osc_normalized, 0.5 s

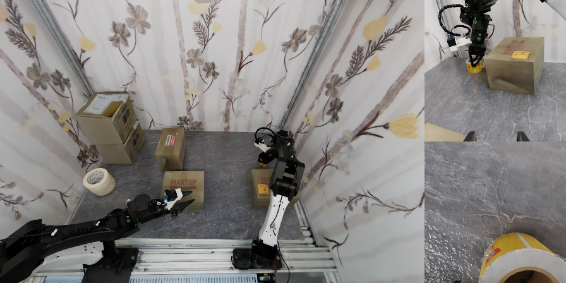R 496 -415 52, 30 25 -92, 60 -80 -2, 40. L 178 -19 220, 42 -90 -9, -90 -41 -14, 30. Camera -111 -86 883, 67 -2 -75, 0 -100 3

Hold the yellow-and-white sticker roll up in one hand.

[0.000, -0.003, 0.000, 0.000, 0.000, 0.000, 0.16, 0.000, 0.000, 0.000, 0.000, 0.000, 0.000, 0.35]
